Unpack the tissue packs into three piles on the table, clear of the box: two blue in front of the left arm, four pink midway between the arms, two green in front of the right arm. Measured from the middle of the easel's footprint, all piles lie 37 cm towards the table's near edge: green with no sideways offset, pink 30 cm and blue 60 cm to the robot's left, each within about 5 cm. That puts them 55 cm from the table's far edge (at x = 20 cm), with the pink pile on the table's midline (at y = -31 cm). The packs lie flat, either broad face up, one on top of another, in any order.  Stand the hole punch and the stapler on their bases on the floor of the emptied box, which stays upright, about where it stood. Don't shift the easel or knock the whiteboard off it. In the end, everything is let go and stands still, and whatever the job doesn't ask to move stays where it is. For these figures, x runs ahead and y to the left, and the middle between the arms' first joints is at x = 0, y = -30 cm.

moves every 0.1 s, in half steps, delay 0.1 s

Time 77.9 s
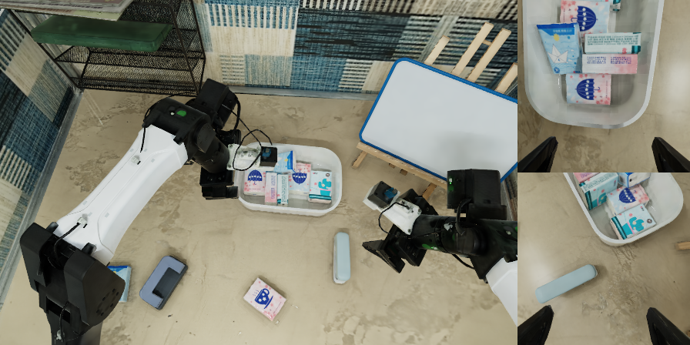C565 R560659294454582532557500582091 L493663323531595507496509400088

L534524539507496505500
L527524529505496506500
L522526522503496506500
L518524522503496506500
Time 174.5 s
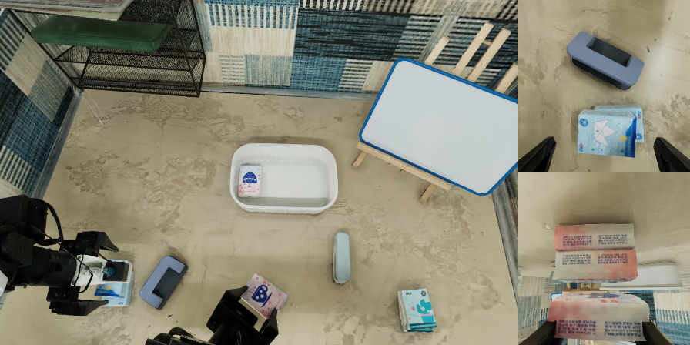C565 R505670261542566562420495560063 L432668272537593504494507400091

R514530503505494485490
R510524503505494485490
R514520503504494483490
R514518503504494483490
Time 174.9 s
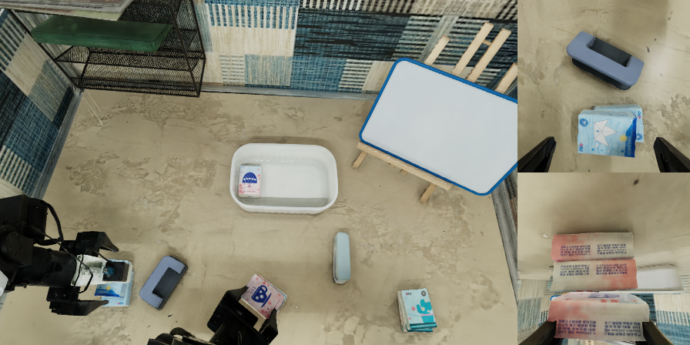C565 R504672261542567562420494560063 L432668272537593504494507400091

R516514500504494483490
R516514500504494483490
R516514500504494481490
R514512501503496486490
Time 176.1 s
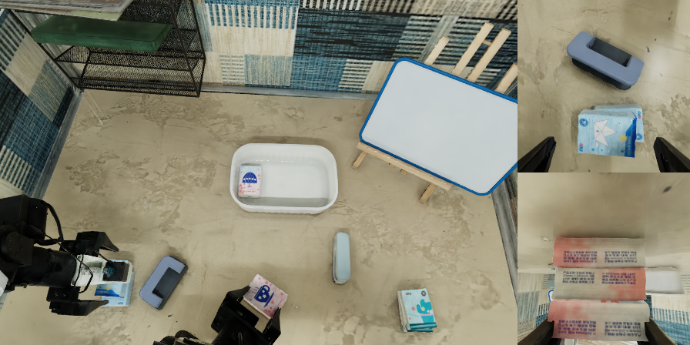C565 R506674262545562565418498558091 L432668272537593504494507400091

hold
hold
hold
R500488500
R498476500
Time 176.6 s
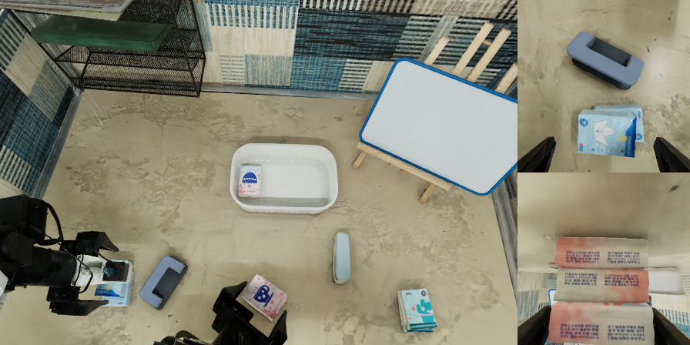C565 R507674261545562564418500558091 L432668272537593504494507400091

R498454500
R494434501
R495420507500504520500
R497410510496508535500
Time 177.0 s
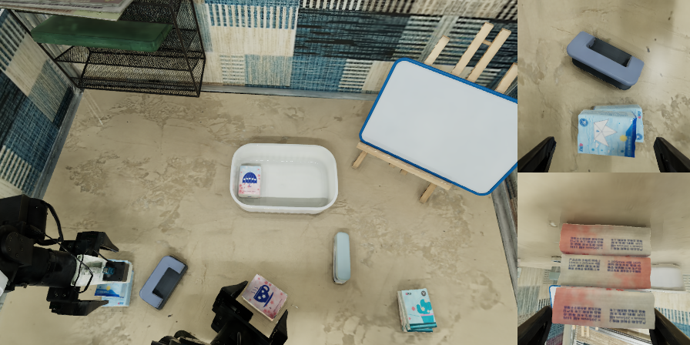C565 R506669261546562564418501558091 L432668272537593504494507400091

R498404522493512549500
R496400535492514555500
R494416555492516559500
R489434564490516559500
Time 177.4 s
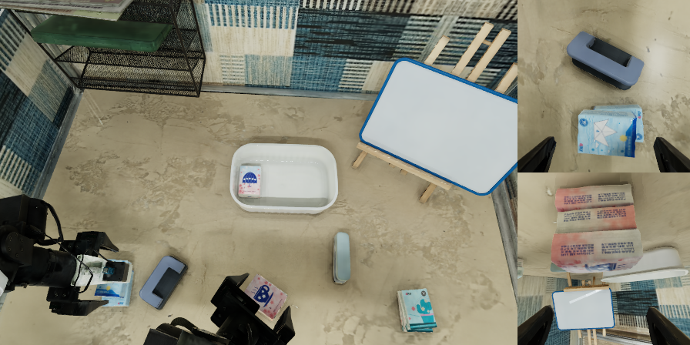C565 R508657265536573558423488563091 L432668272537593504494507400091

R481452570490514559500
R476460575490514561500
R470464580491514565500
R466464582491514567500
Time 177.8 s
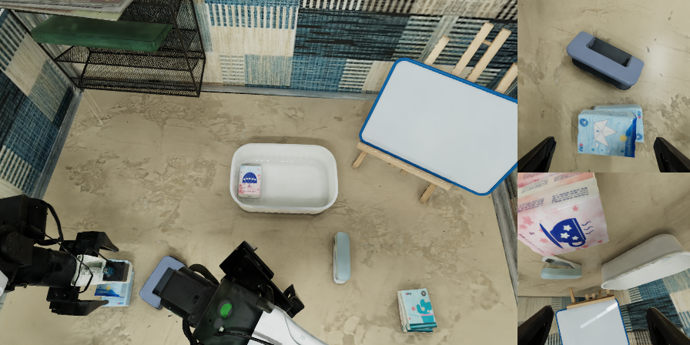C565 R510655275526584547434480572091 L432668272537593504494507400091

R465464584491514567500
R461464585493514567500
R461466585493516567500
R461472587491516565500
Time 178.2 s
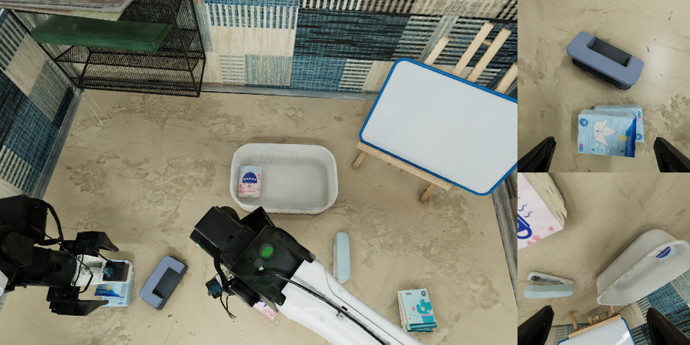C565 R510654287510592537449473581091 L432668272537593504494507400091

R459482589489516564496
R459492591486516562500
R459500589484516560500
R461498587484518560500
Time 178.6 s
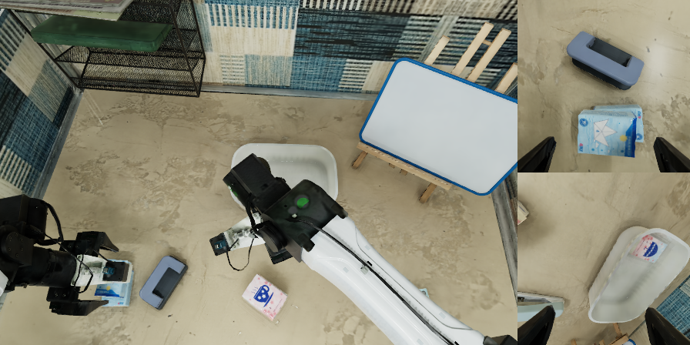C565 R510656299492596527465472589088 L432668272537593504494507400091

R461494589484518560500
R461494589484520560500
R463496586482520558500
R464498582482520554500
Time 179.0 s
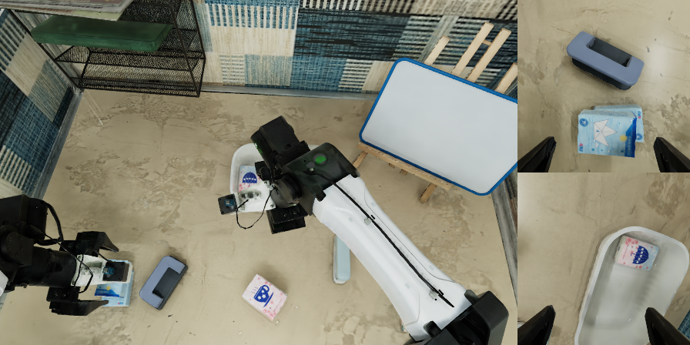C565 R509660311474595517480477595088 L432668272537593504494507400091

R468504574479520552500
R472508563479518550500
R476500543484514540500
R476496539486512536500
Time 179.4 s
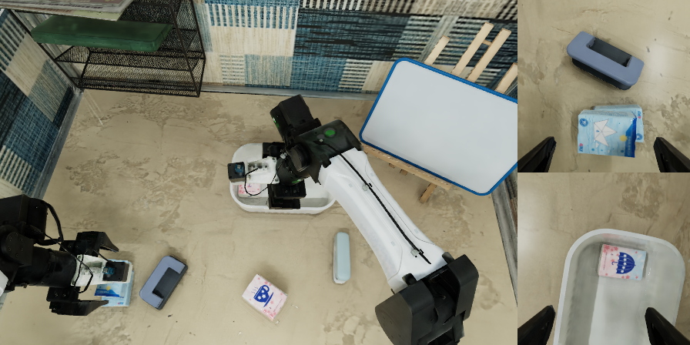C565 R508666320459591509493487599088 L432668272537593504494507400091

R476488539489512533500
R476488541491512533500
R483488532493510527500
R487488530495510525500
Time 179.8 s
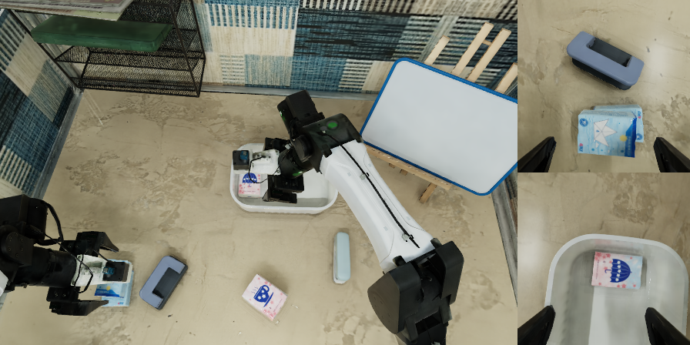C565 R506669323451587504498494600088 L432668272537593504494507400091

R489486531496510523500
R487486532496508523500
R487488533496508523500
R489490531496508521500
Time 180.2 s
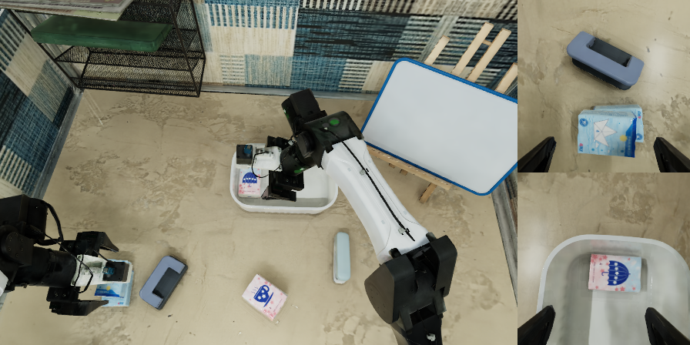C565 R506670325447585502500498600088 L432668272537593504494507400091

R491490527496508519500
R491484525500506518500
R490480521502506516500
R492476519503506514500
